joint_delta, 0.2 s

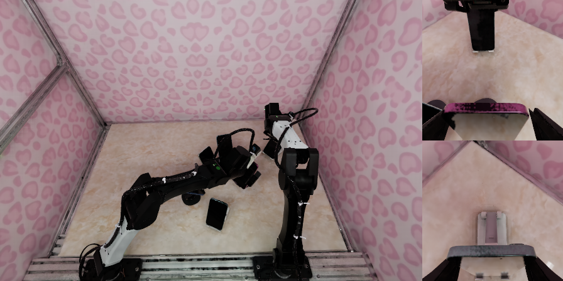R joints -2 126 108 -45 26 42, 528 -392 111, 39 -44 -81, -76 -65 -1, 72. L joints -58 130 108 -16 -6 -3, 349 -222 132, 50 -60 -62, -78 -63 -2, 90. Camera -120 -64 882, 64 1 -77, -1 -100 -2

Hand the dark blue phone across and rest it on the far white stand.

R502499492509492499489 L501500501503498494501
